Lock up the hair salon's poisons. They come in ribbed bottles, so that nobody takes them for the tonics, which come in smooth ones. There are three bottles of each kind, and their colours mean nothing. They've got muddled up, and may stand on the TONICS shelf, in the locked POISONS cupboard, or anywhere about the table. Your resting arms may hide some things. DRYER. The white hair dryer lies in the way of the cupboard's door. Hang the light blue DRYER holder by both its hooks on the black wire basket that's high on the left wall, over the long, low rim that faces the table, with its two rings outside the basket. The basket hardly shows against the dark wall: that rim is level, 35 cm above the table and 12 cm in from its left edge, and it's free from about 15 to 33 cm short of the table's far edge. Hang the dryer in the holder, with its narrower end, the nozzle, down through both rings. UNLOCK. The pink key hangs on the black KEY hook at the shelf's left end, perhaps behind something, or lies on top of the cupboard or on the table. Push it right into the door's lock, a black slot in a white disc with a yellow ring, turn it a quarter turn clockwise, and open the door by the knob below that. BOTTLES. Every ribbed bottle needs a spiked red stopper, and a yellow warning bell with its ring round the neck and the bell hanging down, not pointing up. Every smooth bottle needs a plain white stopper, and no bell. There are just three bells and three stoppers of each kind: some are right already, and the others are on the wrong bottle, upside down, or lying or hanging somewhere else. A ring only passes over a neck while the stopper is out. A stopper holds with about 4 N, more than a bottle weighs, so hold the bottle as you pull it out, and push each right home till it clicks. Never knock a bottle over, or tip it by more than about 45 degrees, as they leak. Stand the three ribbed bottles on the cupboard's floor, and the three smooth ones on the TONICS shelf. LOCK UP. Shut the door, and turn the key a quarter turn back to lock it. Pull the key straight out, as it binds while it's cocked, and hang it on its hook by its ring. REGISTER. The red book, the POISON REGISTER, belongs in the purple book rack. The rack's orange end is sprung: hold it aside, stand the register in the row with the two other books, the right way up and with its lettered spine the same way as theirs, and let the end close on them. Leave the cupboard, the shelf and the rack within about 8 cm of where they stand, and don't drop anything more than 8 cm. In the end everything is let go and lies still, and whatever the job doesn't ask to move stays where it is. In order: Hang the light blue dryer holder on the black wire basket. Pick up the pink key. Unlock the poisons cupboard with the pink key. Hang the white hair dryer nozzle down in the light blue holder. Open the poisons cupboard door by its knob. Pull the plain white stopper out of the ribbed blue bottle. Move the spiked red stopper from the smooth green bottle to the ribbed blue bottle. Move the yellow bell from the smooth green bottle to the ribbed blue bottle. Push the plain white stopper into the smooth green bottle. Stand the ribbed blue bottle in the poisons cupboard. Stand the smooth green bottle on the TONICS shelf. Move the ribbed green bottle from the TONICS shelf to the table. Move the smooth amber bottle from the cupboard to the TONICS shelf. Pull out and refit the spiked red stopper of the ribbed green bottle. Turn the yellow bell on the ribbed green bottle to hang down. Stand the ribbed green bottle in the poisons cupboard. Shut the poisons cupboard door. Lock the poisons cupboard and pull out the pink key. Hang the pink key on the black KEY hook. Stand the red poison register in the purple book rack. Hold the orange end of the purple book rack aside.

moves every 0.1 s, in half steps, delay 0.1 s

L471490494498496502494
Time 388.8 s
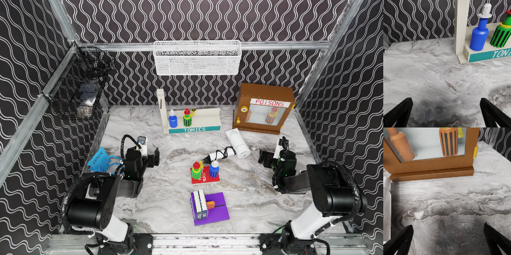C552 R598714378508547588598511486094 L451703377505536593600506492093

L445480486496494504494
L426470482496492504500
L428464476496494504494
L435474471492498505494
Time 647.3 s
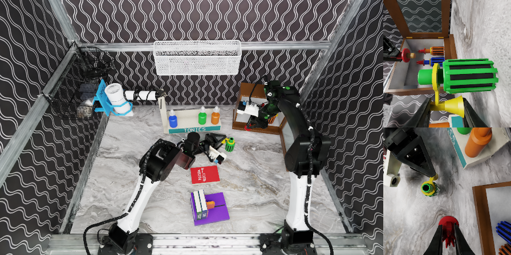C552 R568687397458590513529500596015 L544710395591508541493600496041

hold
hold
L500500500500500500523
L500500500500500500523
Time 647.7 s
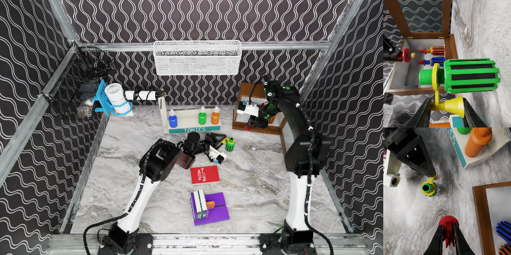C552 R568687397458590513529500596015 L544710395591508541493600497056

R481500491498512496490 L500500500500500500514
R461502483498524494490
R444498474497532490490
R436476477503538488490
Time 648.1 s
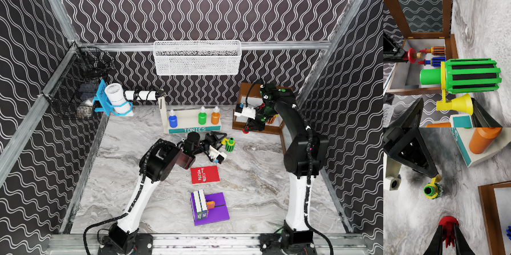C552 R562693393461592508535507593015 L544710396591508541493600497063

R443462490511542489490 L487502493
R455468494511542489490 L477504490
R478476500509534491490 L475504488
R489490507508526495490 L467500485
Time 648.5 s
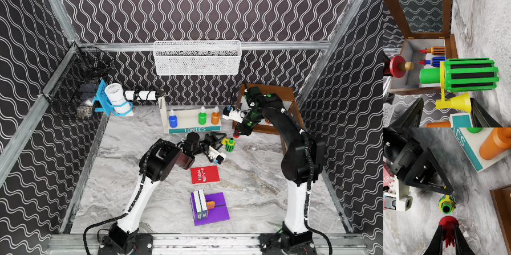C552 R552692389469594514549504587015 L542712395591508541493600496063

R497496508508518497490 L467486483
R500494506508514497490 L473478484
R496488504510508499490 L475472486
R494482506512506501490 L477468488
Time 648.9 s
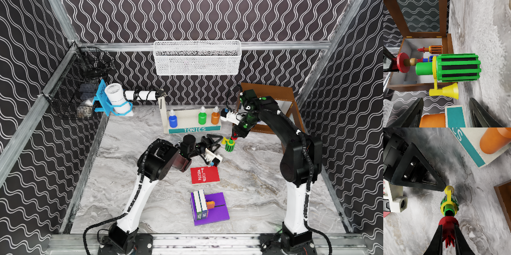C552 R551695389471595514554504584015 L539712393591508541493600496063

R496482504512504501490 L479464488
R496486504510502499490 L481460489
R494488504508502499490 L481456489
R494492502508502499490 L481454489
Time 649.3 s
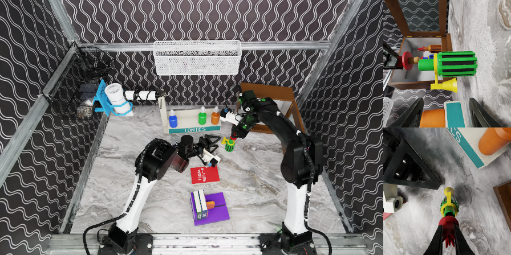C552 R551695389471594516555503584015 L536712392591509541492600495063

R496494502508502499490 L483458489
R500492502506502500490 L489462491
R500492502 L493466493
R500492502 L495468492
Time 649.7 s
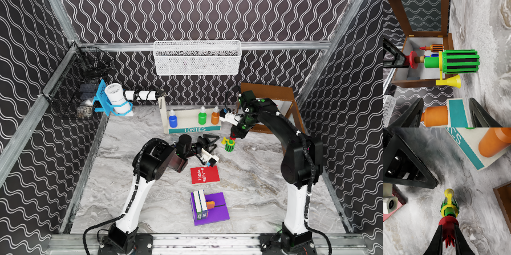C552 R550695389470594517555502584015 L535710392591509541492600495063

R500492502 L496468494
R500492502 L496468494
R500492502 L496470496
R500492502 L496480498
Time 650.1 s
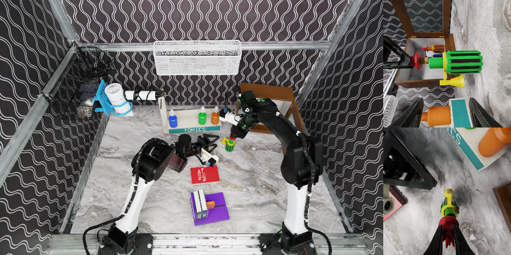C552 R550695389471594517555502583015 L534707391591508541493600497063

R500494502 L496496500
R500494502 L498506498
R502494502 L500508498
R500494502 L500508500
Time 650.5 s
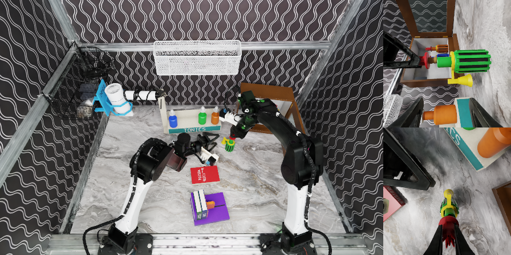C552 R550695389471594518555501583015 L534705391591507541493600497063

R500494500 L500506500
R500494500 L502506500
R500494500 L502506500
R500494500 L500504500
R500496500 L500506500
L500504500
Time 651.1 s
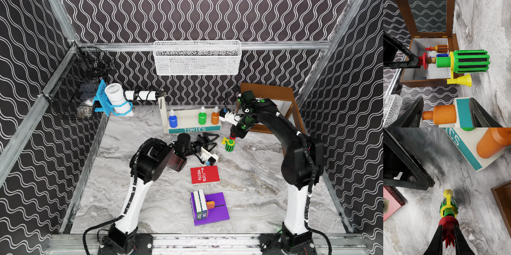C552 R550694389471594519555500583015 L534705391591507541493600497063

L500504500
L500504500
L500504500
L500504500
L500504500
L500504500
L500504500
L500504500
R498498502 L500504500
R496498506
R496498506
R496500506
R498508502
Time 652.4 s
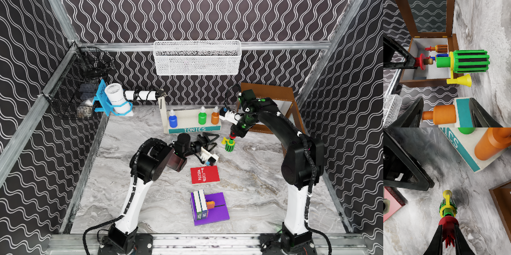C552 R550693390471594520555500583015 L534706391591507541493600497063

R498508502
R498508502
R498508502
R498508502
R498510500
R498510500
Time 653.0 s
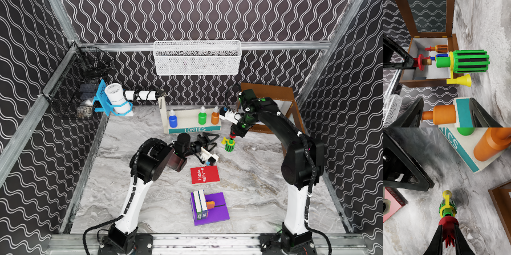C552 R550693390471593520555499583015 L534706391591507541493600497063

R498512500
R498512500
R498510500
R498510500
R498504500
hold
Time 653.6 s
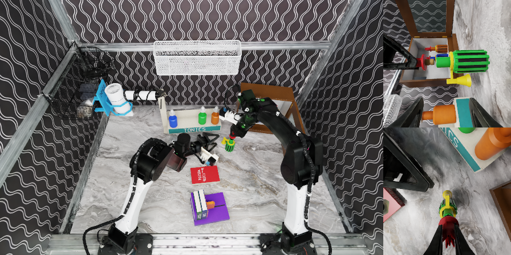C552 R550694390471594519556500583015 L534706391591507541493600497063

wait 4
R500504500
R500508500
R500512498
R500516500
R500520498
R500524496
R502520496
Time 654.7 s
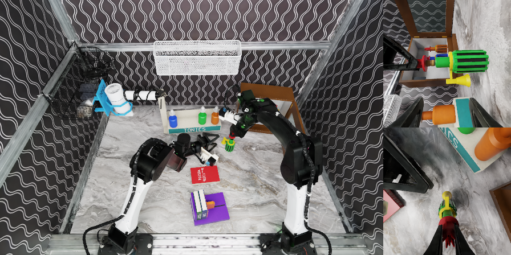C552 R550695390471594519555500583015 L534706391591508541493600497063

R502514498
R500510498
R500510498
R502510498
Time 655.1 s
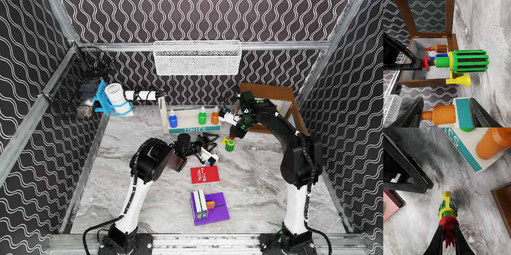C552 R550696390471594519555500583015 L534706391591508541493600497063

R502510498
R502508498
hold
hold
